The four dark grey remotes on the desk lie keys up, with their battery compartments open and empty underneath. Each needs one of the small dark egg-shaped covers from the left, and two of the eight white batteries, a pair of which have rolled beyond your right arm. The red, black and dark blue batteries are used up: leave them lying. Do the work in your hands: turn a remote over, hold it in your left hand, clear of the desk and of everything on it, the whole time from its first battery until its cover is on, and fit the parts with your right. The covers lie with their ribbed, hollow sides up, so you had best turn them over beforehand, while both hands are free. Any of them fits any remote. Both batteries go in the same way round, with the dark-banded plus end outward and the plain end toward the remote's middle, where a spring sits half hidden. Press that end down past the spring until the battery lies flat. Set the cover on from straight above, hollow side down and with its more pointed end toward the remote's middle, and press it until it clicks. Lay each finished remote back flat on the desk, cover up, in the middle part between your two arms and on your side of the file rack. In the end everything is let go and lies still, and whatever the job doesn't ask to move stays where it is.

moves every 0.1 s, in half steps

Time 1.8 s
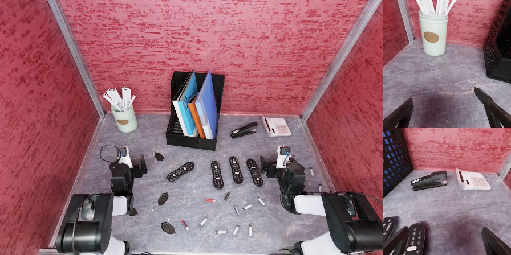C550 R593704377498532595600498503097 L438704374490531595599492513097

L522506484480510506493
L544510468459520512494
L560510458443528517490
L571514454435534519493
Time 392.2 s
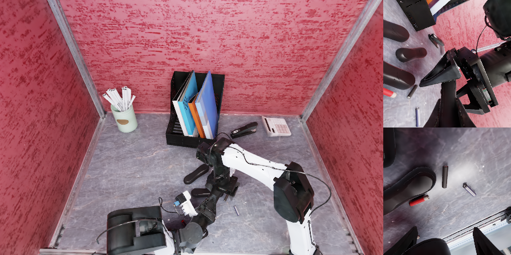C550 R535709333511597478587480455074 L525699328550507586523403494020

R447484546528498541484 L480536508455484443490
R447484546525498536484 L480542508471488475490
R450482544524498532491 L478546508482490498490
R455482539521498527500 L476550507487490512490
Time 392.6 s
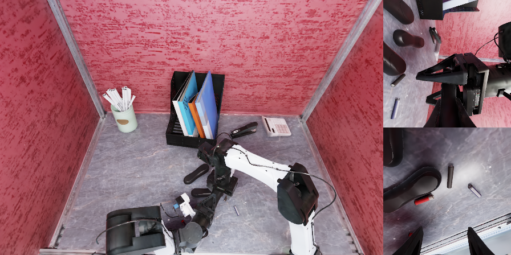C550 R533709334507598480588485455059 L525697328551506586498400508020

R457482540521498527500 L476550507490490516490
R457484540521498525500 L476550507492492521490
R461490537520498523460 L478548506493492523490
R469496532515500515460 L481544504495494522490
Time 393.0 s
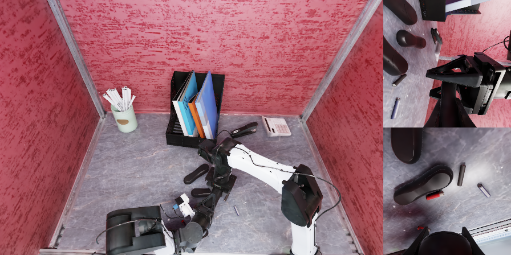C550 R530707336498599484589494455043 L525698329550507587497401510020

R482502525510500508460 L481540504496494520490
R485500523511500506460 L481538504496494518490
R485500521511502506460 L483538503496496518490
R488498520509502506490 L485536501495496515530
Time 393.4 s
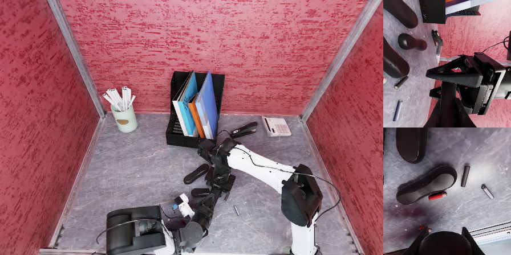C550 R529708336496599485590497456044 L524699329548508587499400509023

R490496518509502504490 L487534501495498513530
R492494517508502502490 L492526500496498511524
R505494507 L503504495
R510494502 L508502491501506504500
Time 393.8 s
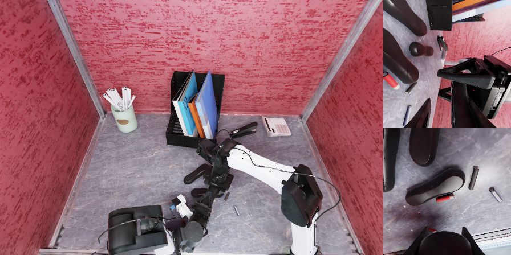C550 R527708338493599489589501455044 L521703330544512589503401512050

R510494500 L508502491501506504500
R523498525 L503500478501506504500
R534502550 L495498464501506504500
R546508571 L490496453501506504500
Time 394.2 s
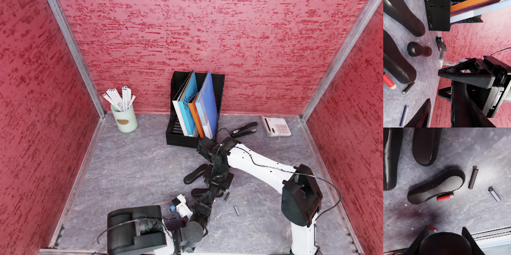C550 R527706340493599489590501456044 L521702330543511590501401511050

R558518594 L482502443499506506500
R547528565501504494490 L474500478499500504500
R518540510497502495490 L479472524502490490500
R489552457491498494490 L488440557506482473500
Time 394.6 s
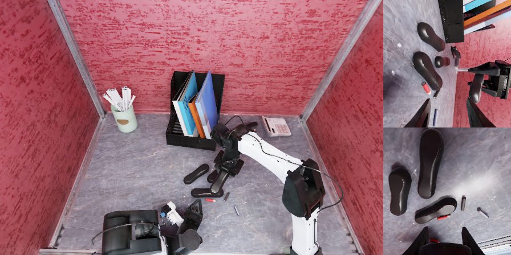C550 R538705353496600494586501449044 L509712328533522592519403516050

R476552440490500498490 L489430563509482467500
R477540444494506501490 L491428560511484466500
R479532453497510503490 L491428560514486464500
R481532455499512504490 L487428559515484466500
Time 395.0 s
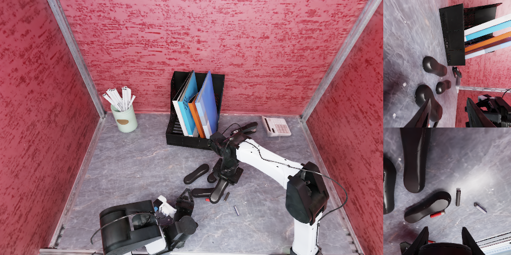C550 R537707346498600494585499447044 L498712339515522596517403520050

R479538455498512502490 L486428558515484466500
R479540453498510502490 L484428558517486467500
R479540453498512502490 L480428557519486467500
R482540451498512502490 L478428557521486468500
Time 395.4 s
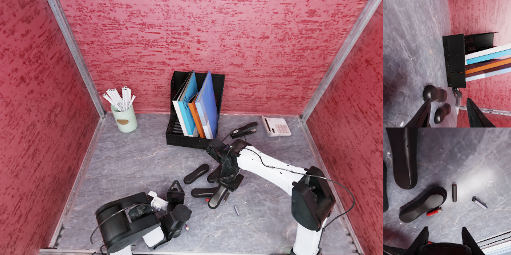C550 R537708341499600496582499443044 L488712346500522598514403522050

R481538453498512502490 L478428555521486468500
R481542453498512502490 L475428552523486470500
R483544454496512501490 L473428551525486471500
R486546452496512501490 L470428553526486473500
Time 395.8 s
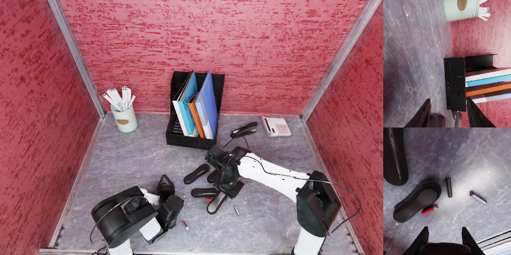C550 R537710335499600498578499437044 L473712353481522596509403524050

R485546454496512501490 L467428550526486473500
R485548454498512502490 L463428547528486475500
R485548456498512502490 L465428548528486475500
R487544465496508501490 L492428539530496476500
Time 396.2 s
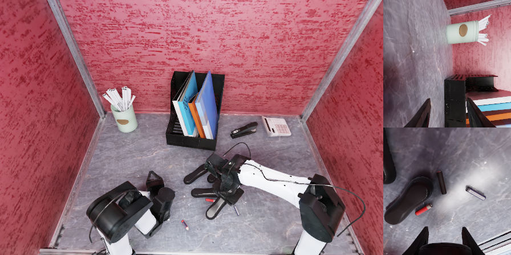C550 R537713331500600500574500432044 L460712357465522591505403525050

R487550466496510501490 L520428533529506478500
R488560463498514500490 L540428531531514478500
R489570455498514498490 L545428530531514478500
R489570455498514500490 L545428530531516478500
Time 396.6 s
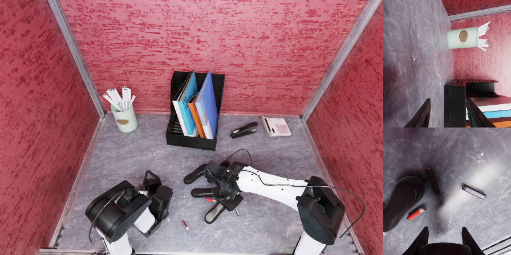C550 R537718327502600501569500428044 L458712357463522590504403525050

R487560466498512502490 L547428528529516478500
R489554477497510503490 L543430530529514478500
R488550481497504503490 L536438524527512481500
R490552479 L525454516522508484500
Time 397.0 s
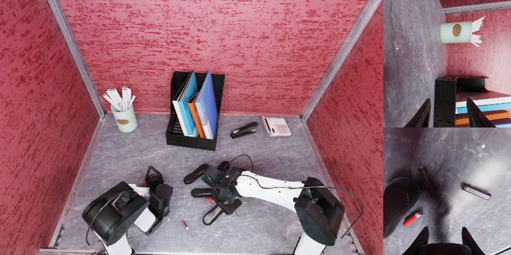C550 R536721327501600504565502424044 L462706360468517593500402518050

R493554476494498499490 L514468509515504489500
R493552476492498498490 L507476506512502492500
R495556474490498498490 L503482505508500493500
R498560473490496498490 L502490502505500495500
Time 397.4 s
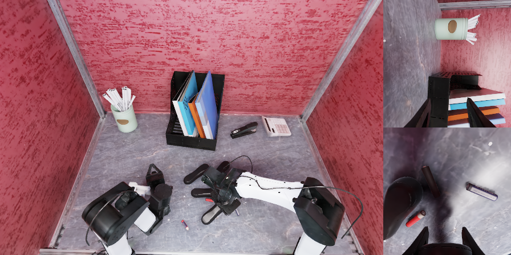C550 R535722327499600506564505424044 L463703361470514595497401513050

R502562472489496496490 L500496500
R502558470489496496490
R500552471489496496490
R500550471489496496490
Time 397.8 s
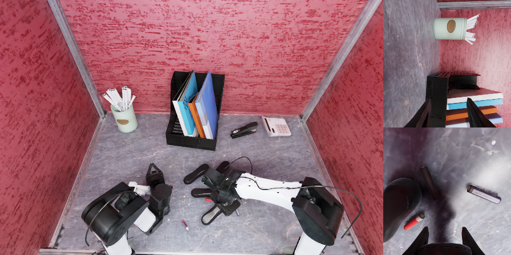C550 R535724327499600506564506424044 L463703361471513595496401512050

R502548470487496495490
R502548470487496493490
R502542472489496496490
R498524479492498500490
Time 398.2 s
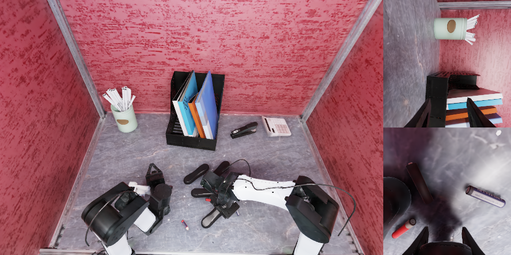C550 R535728325500600503565503424044 L463703361471513595495401512050

R501516484494498499490
R504512489495500497490
R508508493
R507504495
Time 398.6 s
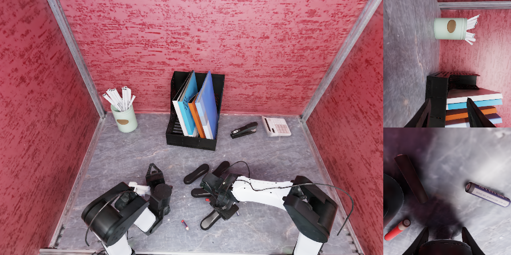C550 R534729324499600501565502424044 L463703361471513595495401512050

R509502498
R509502498
R509502498
R507500497
R507500497
R507500497
R507500497
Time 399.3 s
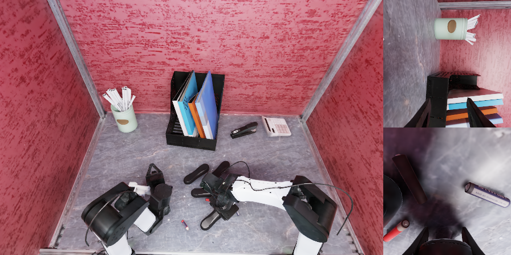C550 R534730324499600501565501424044 L463703361470513595495401513050

R506500499
R504500499
hold
R502496502500500498515
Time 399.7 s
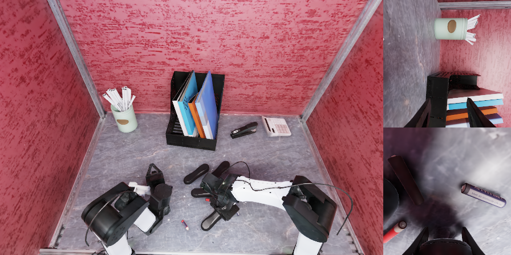C550 R535730323501600500565500424044 L463703361470513595495401513050

R502494502502500500515
R500486502502500500514
R492478507
R491458506
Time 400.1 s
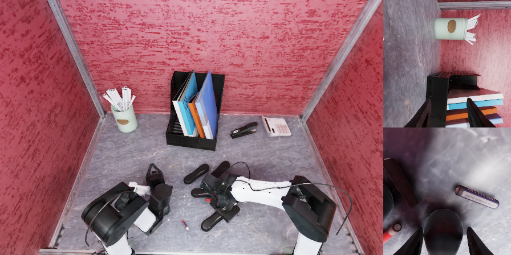C550 R537730323504600499565497424057 L463703361470513595495401513050

R491438506
R488400510505500507500
R476364515507500514500
R474382517509500516500
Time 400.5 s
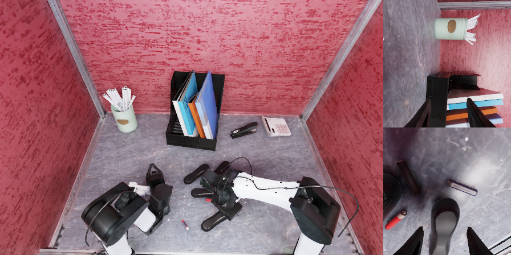C550 R538722322507600498565493424057 L463703361470513595495401513050

R481420512507500514500
R491462506504500509500
R488476508504500509500
R481476512506500511500
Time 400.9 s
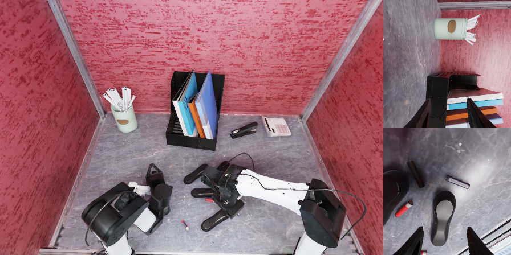C550 R538715322507600498565494424057 L463703361470513595495401513050

R478476516507500514500
R478476516507500514500
R479478514507500514500
R481482510506500511500
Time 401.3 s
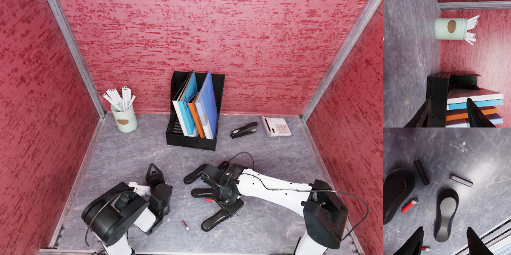C550 R537713323504600500565498424057 L463703361470513595495401513050

R486492507502500509500
R491500502
R494502499
hold
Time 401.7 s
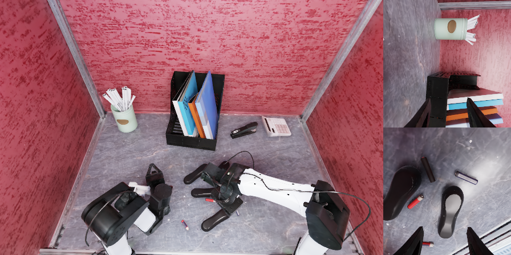C550 R535712323501600501566500425057 L463703361470513595495401513050

hold
hold
hold
hold
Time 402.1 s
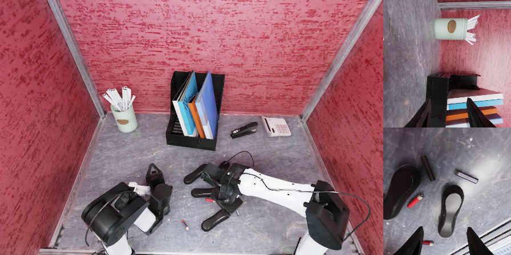C550 R535712323500600501566500425057 L463703361470513595495401513050

hold
hold
hold
hold
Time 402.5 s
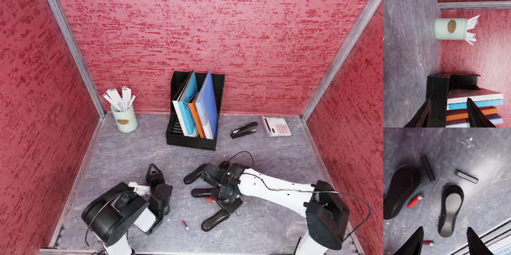C550 R535712323500600501566500425057 L463703361470513595495401513050

hold
hold
hold
hold
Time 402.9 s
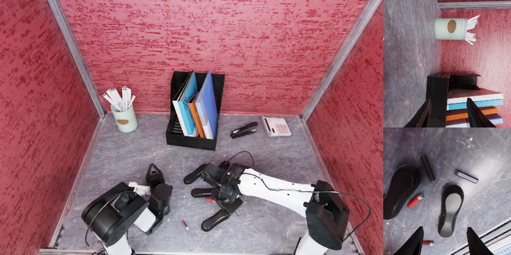C550 R535712323500600501566500425057 L463703361470513595495401513050

hold
hold
hold
hold
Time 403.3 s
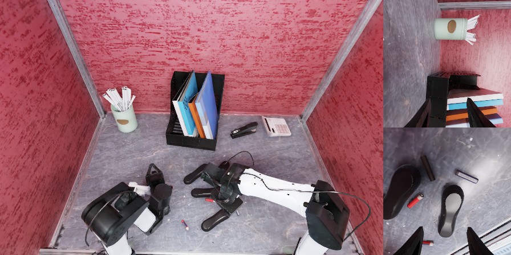C550 R535712323500600501566500425057 L463703361470513595495401513050

done
